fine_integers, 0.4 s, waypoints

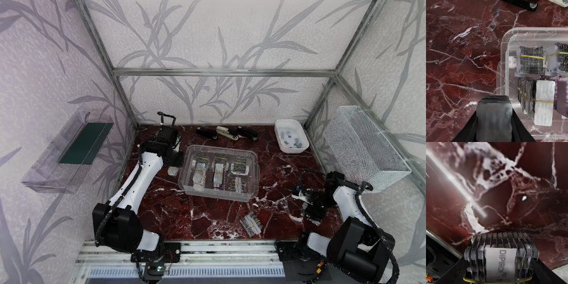R 154 -371 52, 4 8 -100, 79 -61 -1, 63. L 337 236 186, 43 -6 -90, -13 -99 0, 37. Camera -120 76 883, 63 -1 -77, -1 -100 1
15376,-37126,5201,-27719,-13653,-1068,6343,33718,23598,18637,30291,-2045,6921,3677

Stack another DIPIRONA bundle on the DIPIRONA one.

15596,-37262,5662,-27840,-13719,-1227,2228,33721,23598,18636,30283,-2043,6936,2344
